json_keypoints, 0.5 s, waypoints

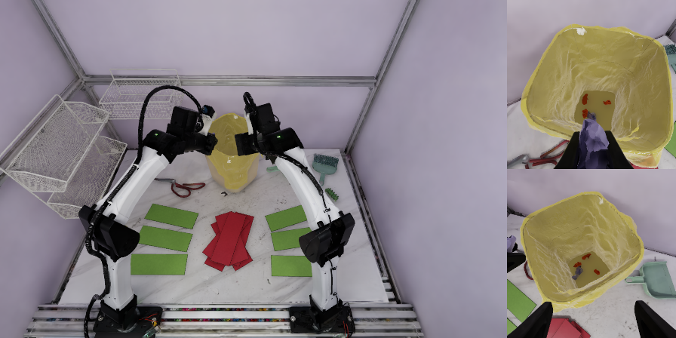R 474 -76 331, 69 29 -66, 35 -94 -5, 78. L 503 58 306, 68 -36 -64, -47 -88 0, 18. Camera -109 -81 905, 63 -1 -78, 0 -100 1
{"right": {"points": [391.3, -110.9, 410.8, 457.3, -30.4, 333.5, 491.1, -122.2, 328.9]}, "left": {"points": [420.5, 101.3, 382.7, 493.7, 41.4, 306.4, 511.5, 75.1, 306.6]}}

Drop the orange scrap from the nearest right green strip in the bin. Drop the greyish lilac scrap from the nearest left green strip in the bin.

{"right": {"points": [326.0, -133.1, 425.8, 383.8, -58.6, 334.7, 405.1, -161.7, 325.2]}, "left": {"points": [475.4, 63.8, 366.9, 565.9, 6.3, 312.0, 575.0, 24.1, 312.1]}}
